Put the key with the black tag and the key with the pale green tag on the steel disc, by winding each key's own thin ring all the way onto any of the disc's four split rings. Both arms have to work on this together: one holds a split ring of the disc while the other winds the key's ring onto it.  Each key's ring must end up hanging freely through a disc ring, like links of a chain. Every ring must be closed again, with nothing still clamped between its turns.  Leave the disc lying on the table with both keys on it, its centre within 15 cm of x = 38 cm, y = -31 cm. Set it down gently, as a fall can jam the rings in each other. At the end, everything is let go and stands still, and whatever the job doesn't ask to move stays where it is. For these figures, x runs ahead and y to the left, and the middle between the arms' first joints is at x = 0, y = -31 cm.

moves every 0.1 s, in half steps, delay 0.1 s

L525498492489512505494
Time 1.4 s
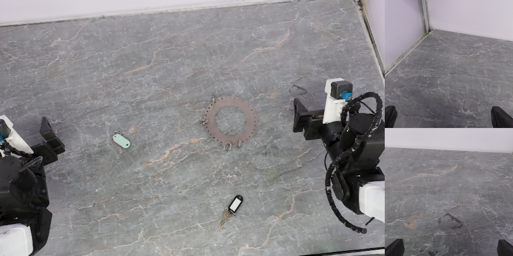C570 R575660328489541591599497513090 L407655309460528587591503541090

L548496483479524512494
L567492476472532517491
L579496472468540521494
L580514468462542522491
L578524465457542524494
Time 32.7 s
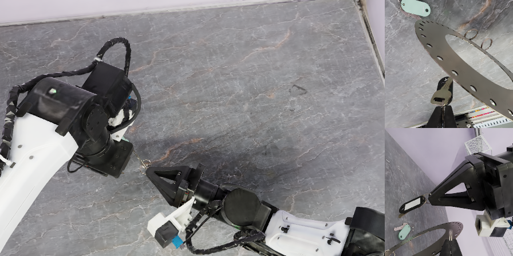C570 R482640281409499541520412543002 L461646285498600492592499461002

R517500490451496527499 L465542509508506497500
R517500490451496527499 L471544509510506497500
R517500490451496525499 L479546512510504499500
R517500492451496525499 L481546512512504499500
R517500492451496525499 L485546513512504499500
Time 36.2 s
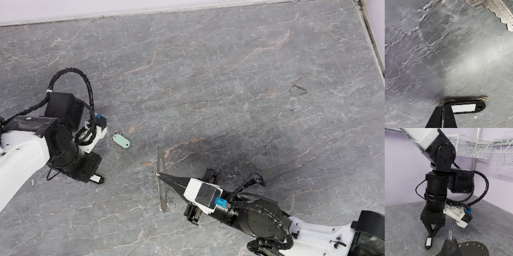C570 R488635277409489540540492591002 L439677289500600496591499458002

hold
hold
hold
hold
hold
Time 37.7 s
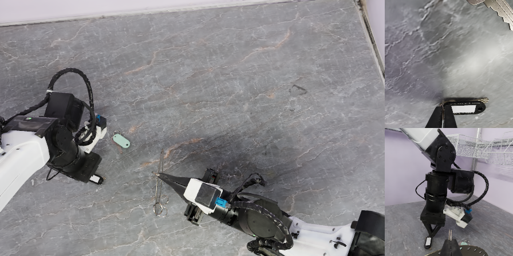C570 R488635277409489540540492591002 L439677289499600496591499458002

hold
hold
hold
hold
hold
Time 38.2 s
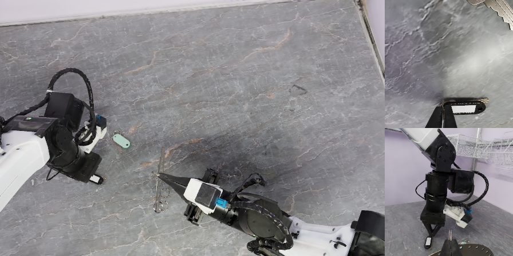C570 R488635277409489540540492591002 L439677289499600496591499458002

hold
hold
hold
hold
hold
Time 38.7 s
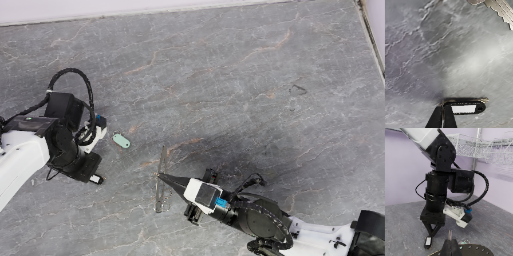C570 R488635277409489540540492591002 L439677289499600496591499458002

hold
hold
hold
hold
hold
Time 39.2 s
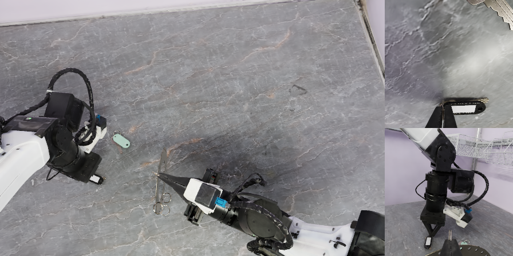C570 R488635277409489540540492591002 L439677289499600496591499458002

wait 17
R500500500493508489499 L500502500
R500500500486514481499
R502494504483522472499 L500502500
R500486502481524470499 L500504500
R497496510477528466499
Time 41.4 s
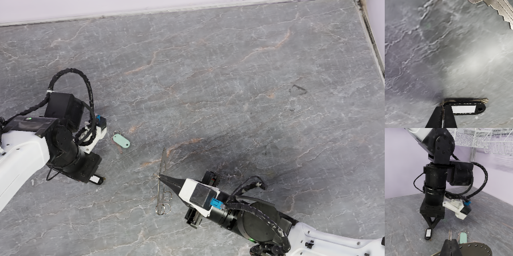C570 R489635276410500544544493590002 L439677289499600495591499458002

R499508512476530461499
R505516513474532459499
R509514511474532459499
R511506511474532461499
R513500509475532463499
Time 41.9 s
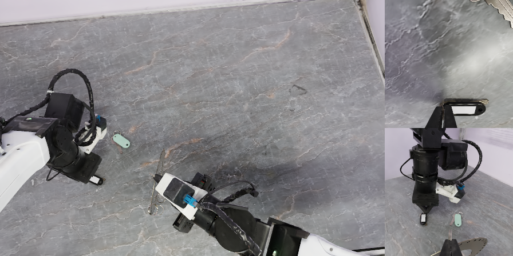C570 R487635276420525555555493583002 L439677289499600495591499458002

R515498508482526474499
R518498504489518485499
R518496504493512493499
R512486503496508500499
R504472502499506506499
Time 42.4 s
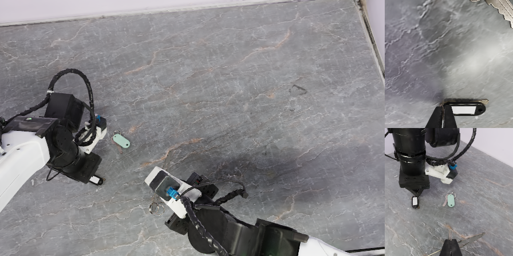C570 R488639277431543559561490578002 L439677289499600495591499458002

R500466504501506508499
R498462504503504510499
R496466502503502510499
R498480500501502506499
R498494500
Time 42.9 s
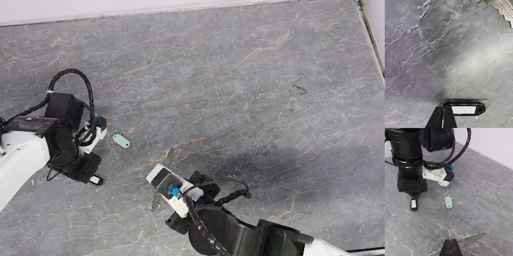C570 R489635277432541561564492577002 L439677289499600495591499458002

hold
hold
hold
hold
hold
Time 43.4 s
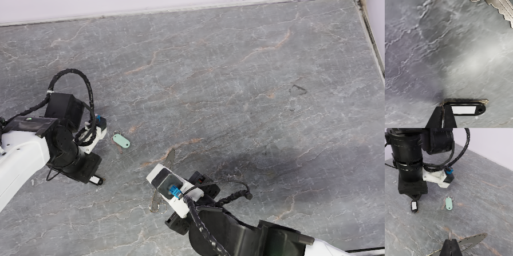C570 R489635277432541561564492576002 L439677289499600495591499458002

hold
hold
hold
hold
hold
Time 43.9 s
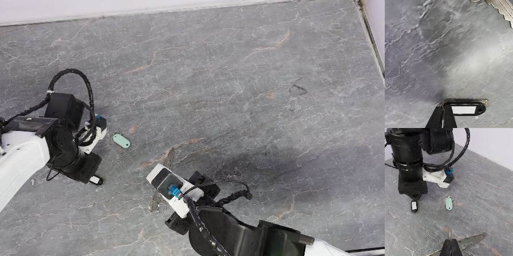C570 R488634277432540561564492576002 L439677289499600495591499458002

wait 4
L500500498
hold
L500500498500500500514
L500500500500500500507
hold
L502492504
L502492504
L502492504
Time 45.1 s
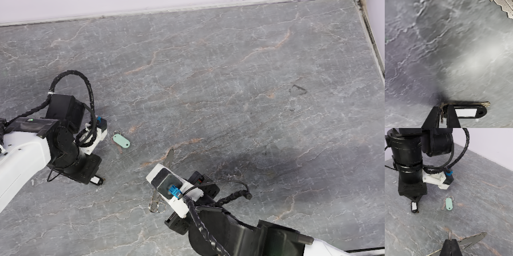C570 R488635277432540561564492576002 L439678288499600495591499458007

L502492504
L502490504
L502490504
L502488504
L500490504
L500490502
L500490500
L500492500
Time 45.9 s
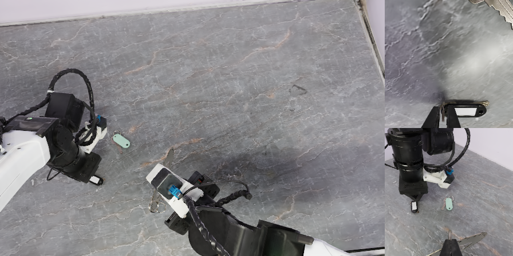C570 R488635277432540561564492576002 L439678289499600495591499458007

L500492500
L500494500
L500494500
L500494502
L500494502
L500494502
L500494502
hold
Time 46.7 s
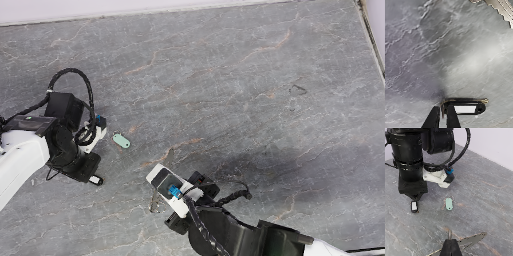C570 R488635277432540561564492576002 L439677289499600495591499458007

hold
hold
hold
L500502498
L500504498
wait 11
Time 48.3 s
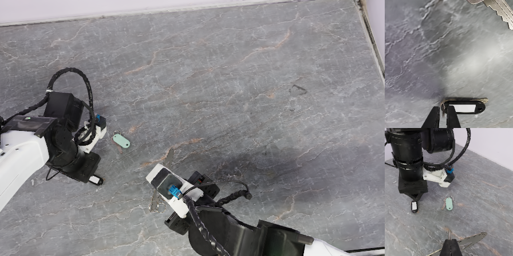C570 R488635277432540561564492576002 L439677289499600496591499458007

hold
hold
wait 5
L500500500500500500495
L500500500500500500495
hold
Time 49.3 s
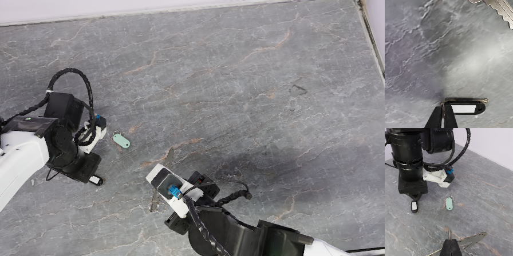C570 R488635277432540561564492576002 L439677289499600496591499458002

hold
hold
L500500500500500500505
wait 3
R498502500513492495499 L502480498
R496504502525484490499 L506460497
R494506501534478485499 L509442495
R492506501540474482499 L512430497
R492502503544474482499 L512428497
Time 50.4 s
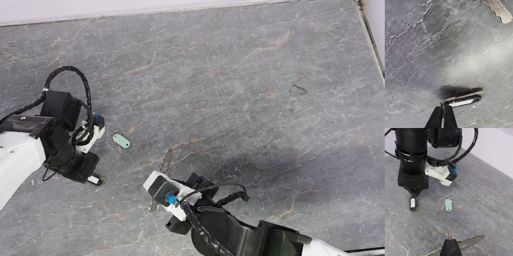C570 R488636277429538560558482580002 L439672288499600496591499459002

R490498503546472484499 L515430491
R490498501546470484499 L515434487
R490496501546470484499 L515432485
R488494501546470484499 L517432486
R488494499548470485499 L519432486
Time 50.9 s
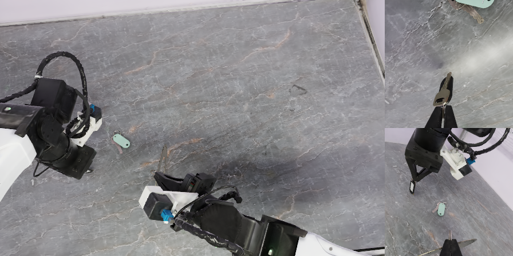C570 R487638278424532556541456580002 L441660289499600498591500458002

R488496499548470485499 L527434487
R490498497548470485499 L531438487
R488498499550474487499 L539444490
R486500499551476491499 L545448492
R484502498553480493499 L551456497
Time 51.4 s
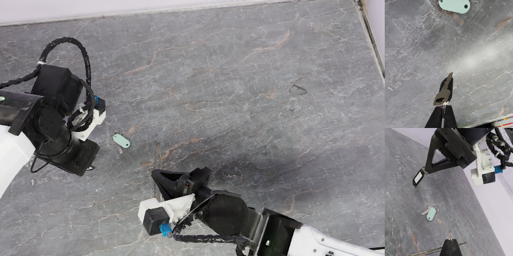C570 R485639279418526552523432570002 L446649288499600498590501457002

R486500501555482495499 L552466499494496499500
R486492501557482497499 L555480497492496501500
R488486503556482499499 L557490494490496501500
R488484503558482502499 L561492490490496501500
R488484503558482500499 L561490490492494501500
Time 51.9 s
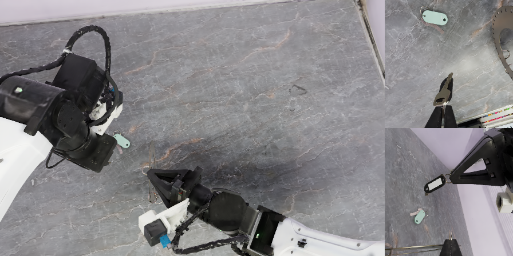C570 R482643281414517548511413549002 L457642289499600500590501456002

R490486499554482499499 L557492488492494501500
R492484497548484501499 L552496487492494501500
R492484495542486502499 L542500486492494501500
R497486494530490503499 L529502489492494501500
R499488494520492502499 L525502490492496499500
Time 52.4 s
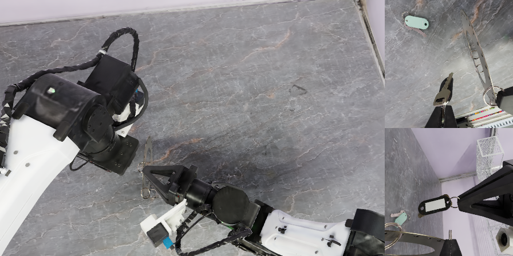C570 R480643282410506544505403524002 L466640287498600499590501457002

R500486496512496503499 L523504492494496499500
R502492498508498503499 L527504493494498499500
R502496498 L527504493494498501500
R502498498 L527502493494498501500
L527504493494498501500
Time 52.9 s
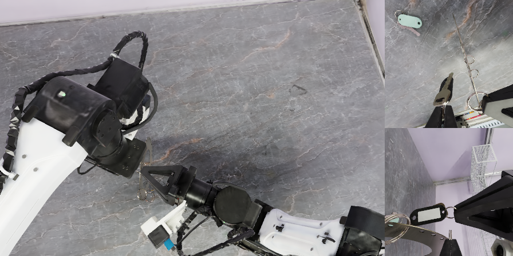C570 R480642282409502542506402518002 L470639286499600499591501458002

R504504498 L521504494494498501500
R504504500 L517506496494498501500
R502504500 L510506499494498501500
L510506499494498501500
L510506499494498501500
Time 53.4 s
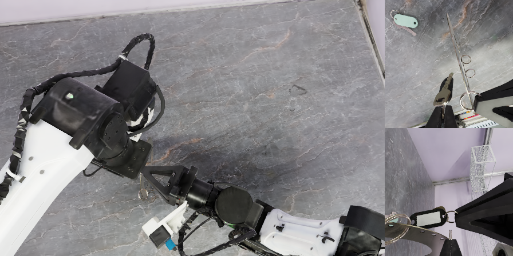C570 R480642281409502542506402517002 L472639285499600499591501458002

L510506499494500501500
L508506499
L504504498
hold
hold
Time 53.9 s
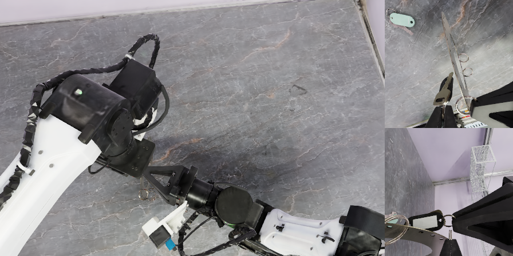C570 R480642282409502542506402517002 L473640285498600496591500459002

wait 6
R496500502 L498500498
R491500505
R489500507
R487494509
R487488511
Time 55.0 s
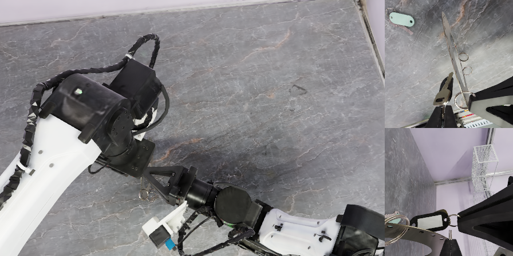C570 R480643282409503542505402518002 L473640285498600496591500459002

R487484509
R489486509
R489490507
R489490507
R489490507
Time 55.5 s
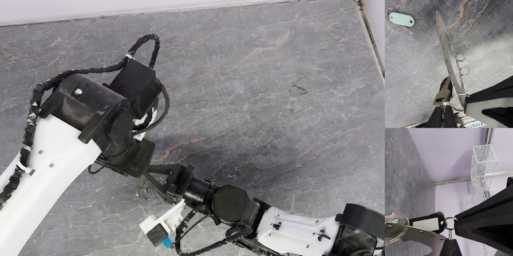C570 R479642282409502542506402517002 L473640285498600496591500459002

R487490509
R487492509
R489492507
R491494505
R493494505
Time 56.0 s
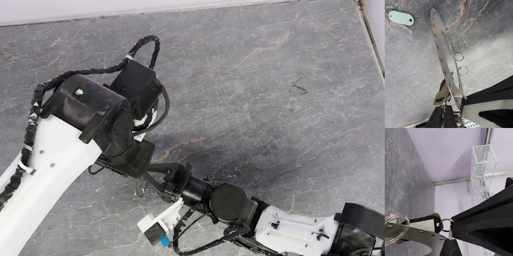C570 R478642283409502542506402517002 L473640285498600495591500459002

R493492505
R493494505
R493494505
R496494504
R496494502
R498494500
